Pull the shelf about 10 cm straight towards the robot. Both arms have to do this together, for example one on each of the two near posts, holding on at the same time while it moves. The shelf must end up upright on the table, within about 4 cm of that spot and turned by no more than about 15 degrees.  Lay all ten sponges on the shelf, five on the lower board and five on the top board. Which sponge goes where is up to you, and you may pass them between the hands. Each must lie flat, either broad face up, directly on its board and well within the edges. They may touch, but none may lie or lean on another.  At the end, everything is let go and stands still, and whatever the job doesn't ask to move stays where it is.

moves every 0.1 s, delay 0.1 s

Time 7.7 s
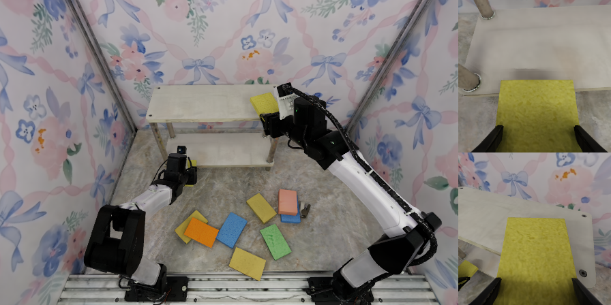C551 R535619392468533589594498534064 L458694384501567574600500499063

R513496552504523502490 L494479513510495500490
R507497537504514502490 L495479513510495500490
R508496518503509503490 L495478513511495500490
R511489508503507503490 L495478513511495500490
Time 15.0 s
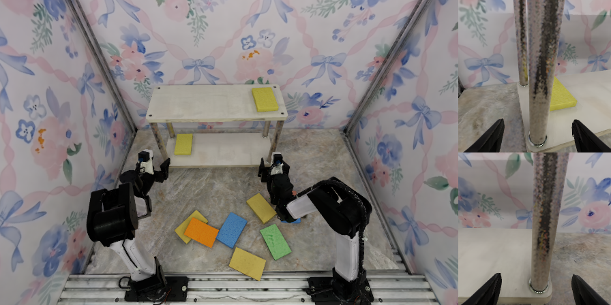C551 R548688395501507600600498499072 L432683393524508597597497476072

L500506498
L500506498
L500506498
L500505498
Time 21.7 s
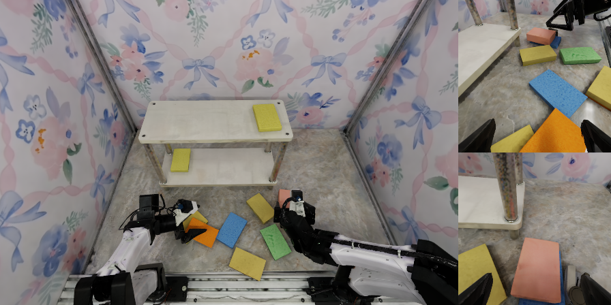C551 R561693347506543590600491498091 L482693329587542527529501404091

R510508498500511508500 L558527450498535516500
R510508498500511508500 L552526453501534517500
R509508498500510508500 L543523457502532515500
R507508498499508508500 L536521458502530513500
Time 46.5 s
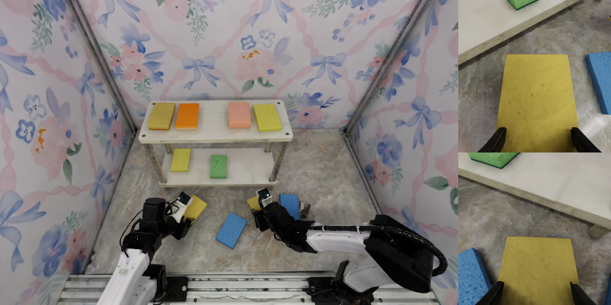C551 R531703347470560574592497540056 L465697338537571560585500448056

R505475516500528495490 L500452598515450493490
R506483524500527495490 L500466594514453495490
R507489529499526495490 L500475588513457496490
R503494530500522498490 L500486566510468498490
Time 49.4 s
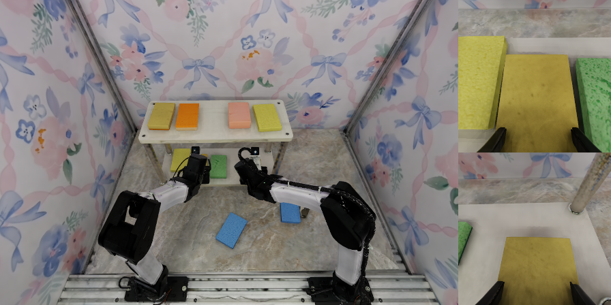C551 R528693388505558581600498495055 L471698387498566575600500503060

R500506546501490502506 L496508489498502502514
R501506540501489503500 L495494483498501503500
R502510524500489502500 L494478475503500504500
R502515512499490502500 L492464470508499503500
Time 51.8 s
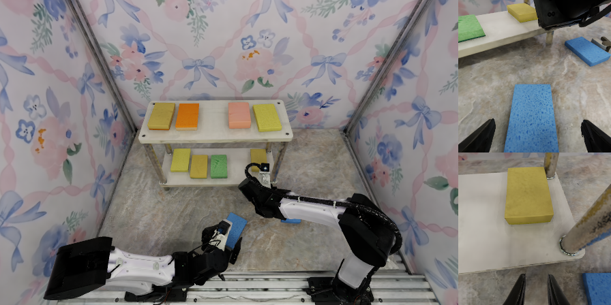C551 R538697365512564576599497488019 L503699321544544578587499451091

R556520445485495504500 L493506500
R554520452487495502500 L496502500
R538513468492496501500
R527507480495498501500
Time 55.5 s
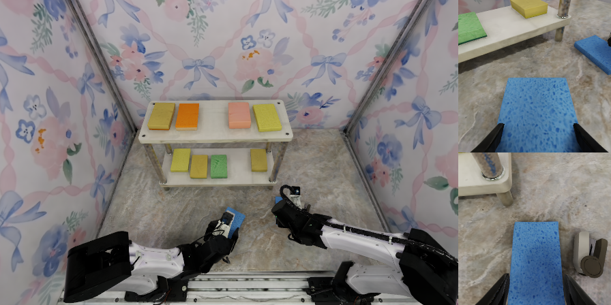C551 R560703342508573568600498490060 L504699329539546579589504454064

R506498486502502499527 L474432500498487509490
R502499494502501499509 L474427502499486508490
L474426507499485508490
R501498501502502499500 L475426511499484508490
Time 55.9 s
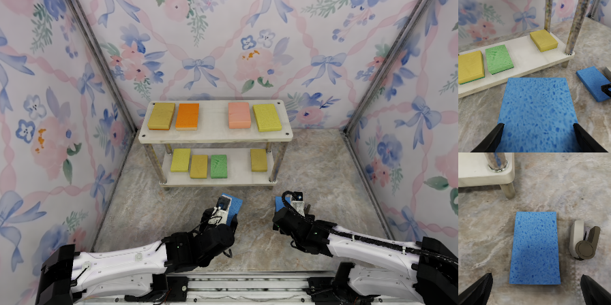C551 R560702338506573568600499492091 L500672330530545584594503465064

R502498501502502499500 L476426516498484507490
R502498501502502499500 L478425520498485506490
R502498501502502499500 L481430526497488505490
R502498501502502499500 L486434530497491504490
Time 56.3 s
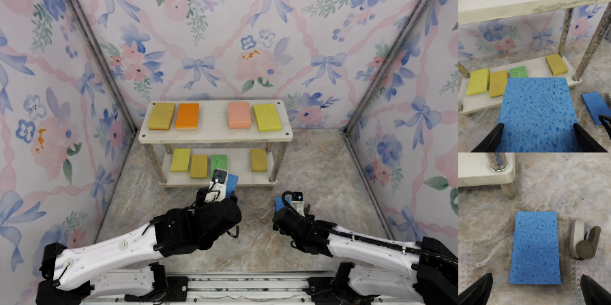C551 R560702338506573568600499492091 L497644336518545588598503479064

R501499501 L489443539497493503490
L494449546496495502490
L496460556496497502490
L499467562497499501490
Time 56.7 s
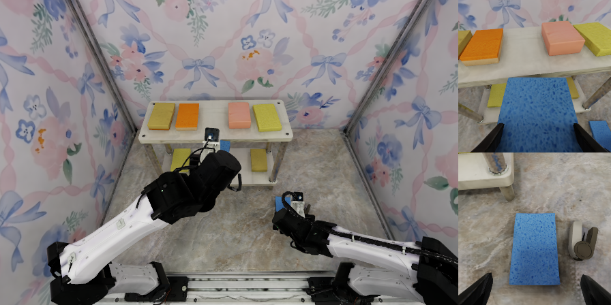C551 R560702338508572569600499490091 L492622351505544589600501493064

L501479566498500500490
L505484569500501498490
L505491565501501498490
L505494562502500497490
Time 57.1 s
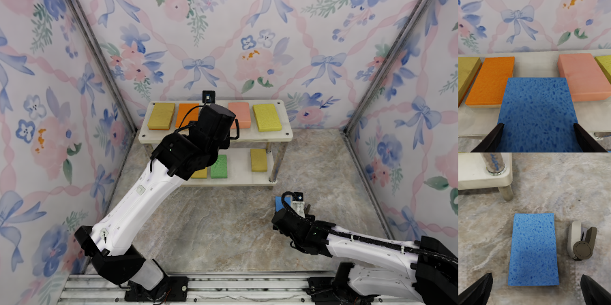C551 R561702338508572569599498490091 L489615373497546589600502502064

L505499545501501498490
L505501532501501498490
L506499516501502498490
L506495509502502497490
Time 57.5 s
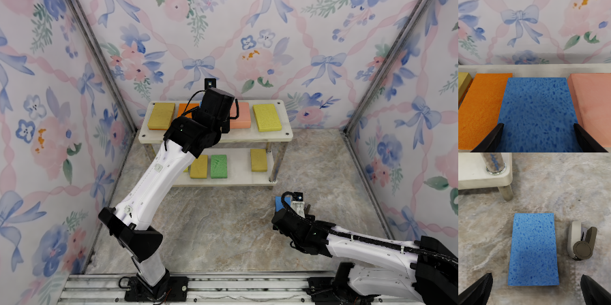C551 R561702338508572569599498490091 L489618386494548587600503505064

L505491507503502497490
L505492506503502497490
L505492506503502497490
L505492506503502497490
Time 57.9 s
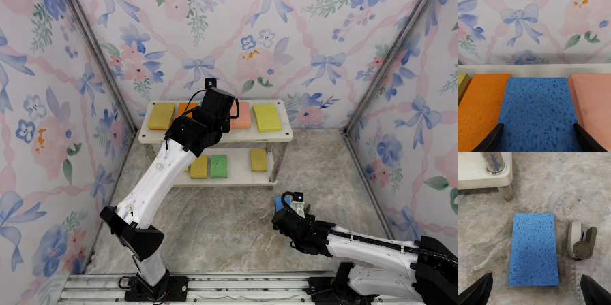C551 R561702338508572569599498490091 L489618387494548588600503505064

L504493506502502498490
L503496505
L502499503
hold
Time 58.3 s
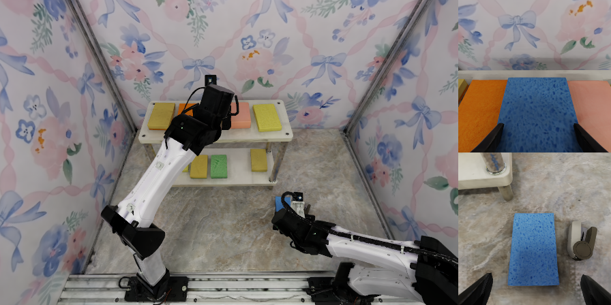C551 R561702338508572569599498490091 L490616388497546589600500504064

hold
hold
hold
R492510510502499504500 L499507504505499498505
R483521520503497508500 L499512509509498495500
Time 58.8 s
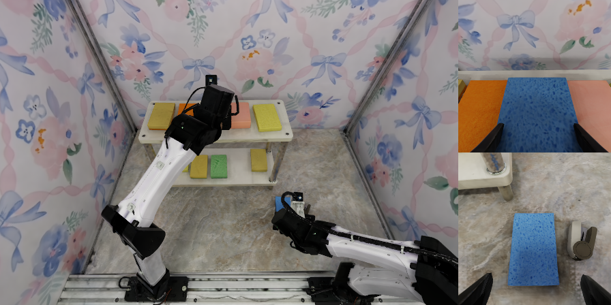C551 R560702338508571569599498490091 L490616389497546589600500503064

R486532523503497507500 L497521508507499497500
R492536521502497505500 L496514505505499497500
R496529514501497503500 L496504500504500498518
R498523510501498503500 L495502495503500498518
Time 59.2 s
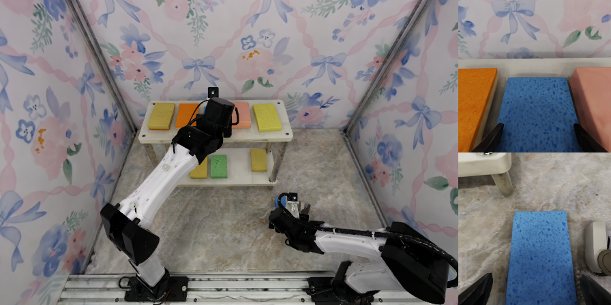C551 R559713343507572569600499490091 L490628392496546589600501504067

R499517505501498502496 L496499489498499501512
R501517501 L497497485494499505500
R502514498499499501481 L496482476493498505500
R504517495497499500483 L494471469493497505500
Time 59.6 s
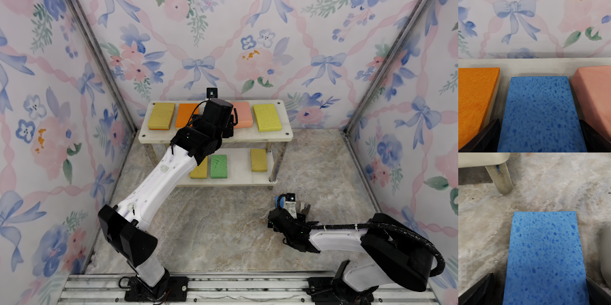C551 R558717346507570571600500491084 L490626390496546589600501504081

R506519491495499499469 L494466450496500502500
R507521488493498499478 L491465435498503500500
R510508485490498497487 L491481429497506502500
R512495482488498495487 L491485429498508501500
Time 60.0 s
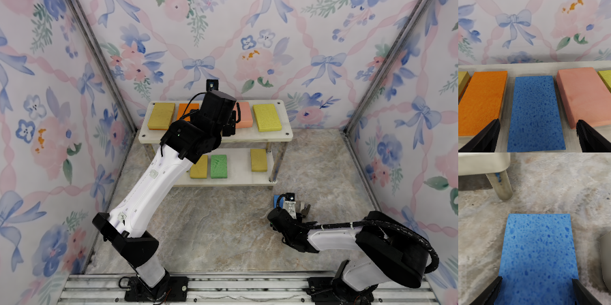C551 R558717347508568573599500490063 L491613378501546589600501499081

R513482482488499495487 L492492447499506501510
R512472486491500496490 L496500465498504501510
R497465486495502496490 L499506485498500502506
R484463482498503495490 L500509493498499502500
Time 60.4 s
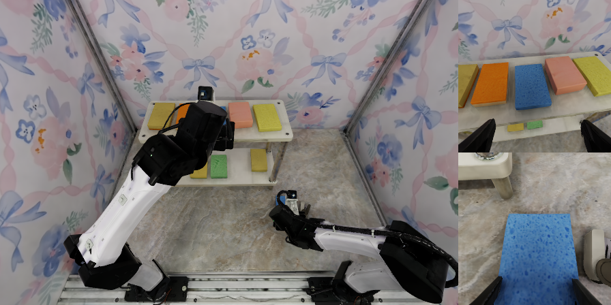C551 R559709344508572569600496491063 L491607362510544589599498490091

R461461489499500496490 L498508496498498502500
R449461499501499497490 L497507496498498502500
R443469520499498498490 L497506496
R439475535498495499490 L497506496
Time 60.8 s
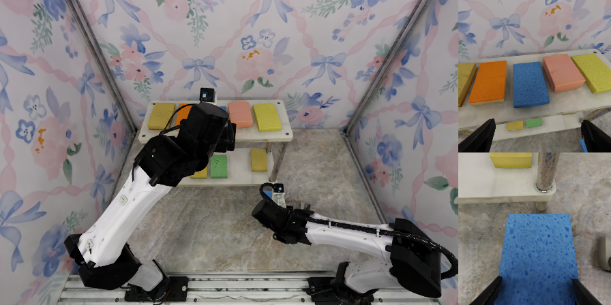C551 R541695343505572569600497496063 L491607362510545589599499489091

R442484553498495500490 L497506496
R444490564499494500490 L497506496
R457501571499495499490 L497505496
R465507573500496499490 L497504497
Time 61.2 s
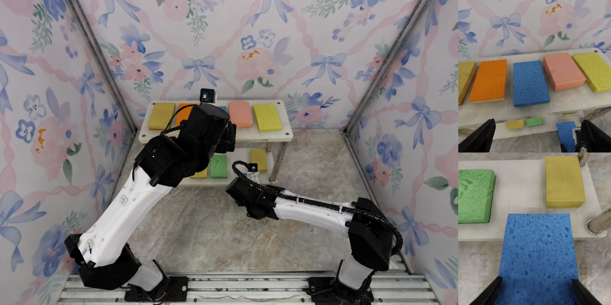C551 R521688361502572570600499499063 L491608361509546589599500490091

R480510557500498499490 L497502498
R489510542500500500490 L498500499
R495506521 L499499499
R497503511 L499498499
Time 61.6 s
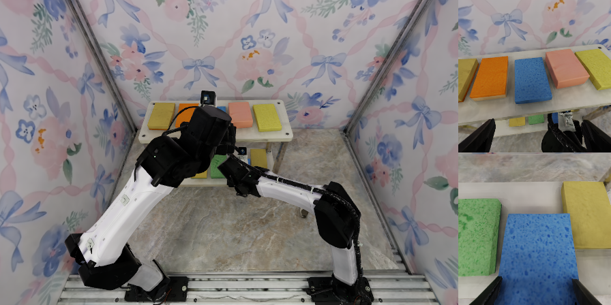C551 R515691379504572570600497497063 L491609361508547588600501491091

R497501504 L499498499
R498502503 L499497499
R498502503 L500498499
R498502504
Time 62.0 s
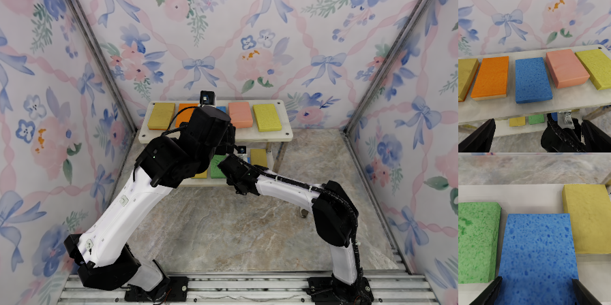C551 R515692380504572570600497497063 L490609361508547588600501491091

R497501503
R497501502
R498501502
hold
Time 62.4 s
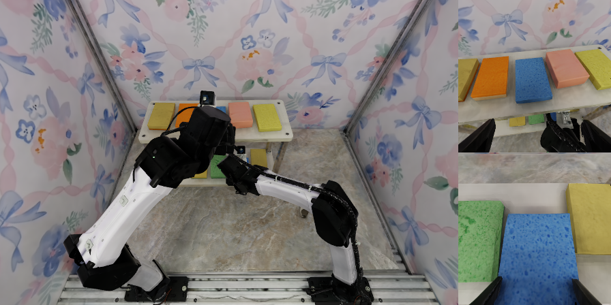C551 R514692380502572569600498499063 L491609361508547588600501491091

hold
hold
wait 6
R498507514501499501506
R496514529501498501500
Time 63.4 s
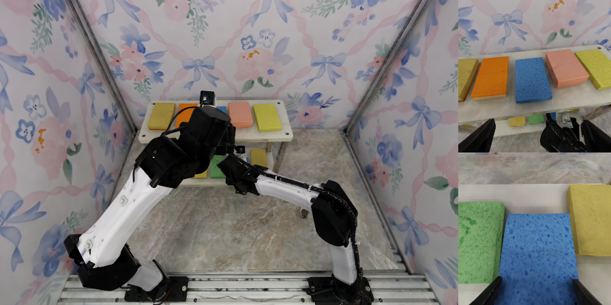C551 R513692381502572570600498499063 L491609361508546588600501491091

R498519532
R500519527
R502519510499499500522
R501518500499499499522
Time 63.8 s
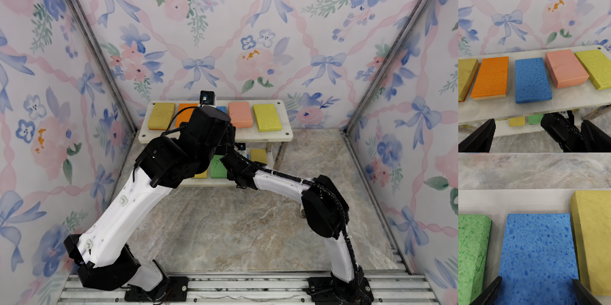C551 R515699390503572569600498498067 L491609361508546588600500491091

R499494494504500499514
R499474490508500499500
R499461485515501499500
R500449481521501501500
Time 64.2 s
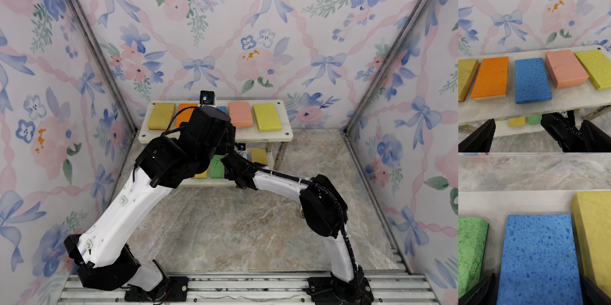C551 R515699390503570571600498498085 L491609361508546588600500491091

R502453481520501502500
R503462485516501502500
R508474478509503500500
R512484467504505498500
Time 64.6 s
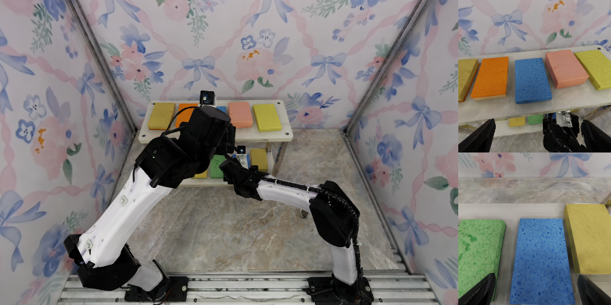C551 R514691385502559580600498499085 L491609361508546588600500491091

R512483455503504498500
R511480449503504500500
R508482450504504501500
R505484454503504502500
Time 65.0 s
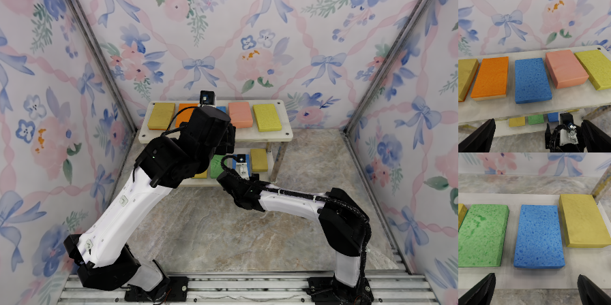C551 R514688372503558582600496499085 L491609361508546588600500491091

R504489466503502501507
R505492476502501501507
R509493487
R509491493502503501500
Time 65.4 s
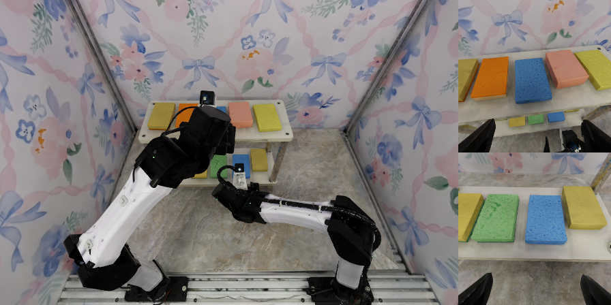C551 R512686363501557582600498501091 L491609361508546588600500491091

R509491494502502501500
R509491494
R509491494
R509491494
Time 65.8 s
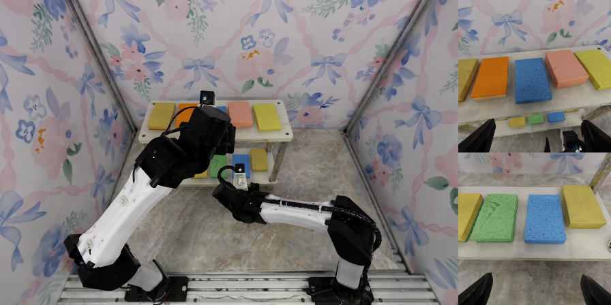C551 R512686363501557582600498500091 L491609361508546588600500491091

R507491495
R504495497
R502500498
R502503499
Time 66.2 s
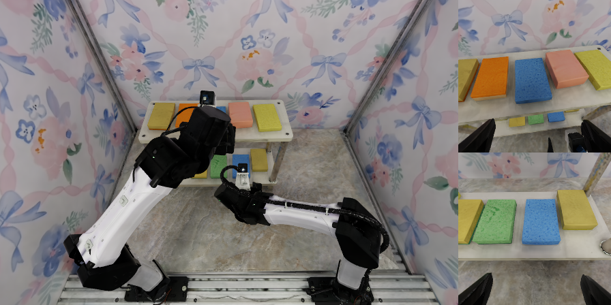C551 R514683362501555583600500499091 L491609361508546588600500491091

R501503499
R500502500
hold
hold
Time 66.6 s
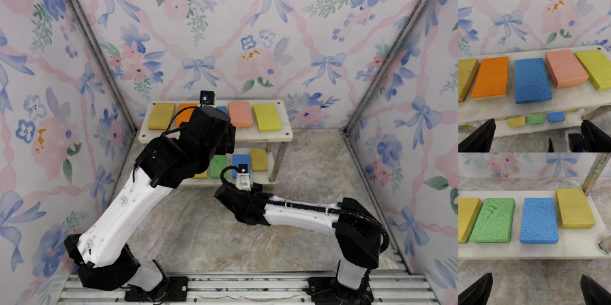C551 R514684361502555583600499499091 L491609361508546588600500491091

hold
hold
hold
hold
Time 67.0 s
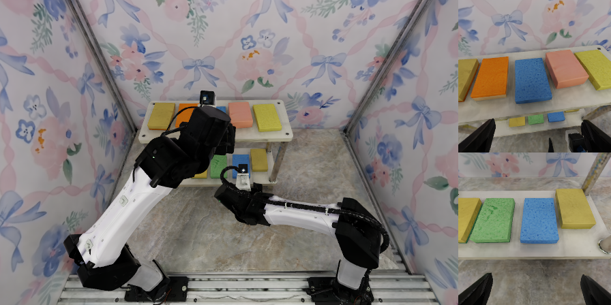C551 R514684361502555583600499499091 L491609361508546588600500491091

hold
hold
hold
hold
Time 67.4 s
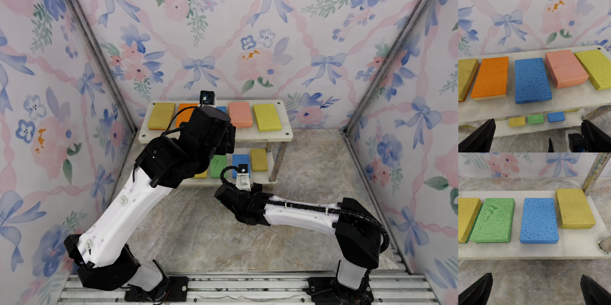C551 R514684361502555583600499499091 L491609361508546588600500491091

hold
hold
hold
hold
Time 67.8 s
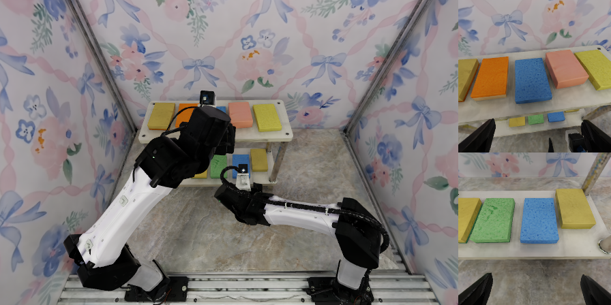C551 R514684361502555583600499499091 L491609361508546588600500491091

done
